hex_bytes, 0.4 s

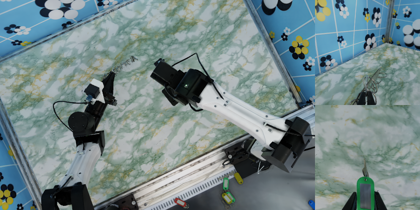R 68 715 89, -5 99 11, 78 -3 62, 20. L -155 660 128, 42 3 91, 91 -1 -42, 2. Camera 815, 0 100 4, 100 0 0

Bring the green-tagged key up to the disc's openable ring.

87B80682F7FF7C17E5DA4800800800800800800FFF
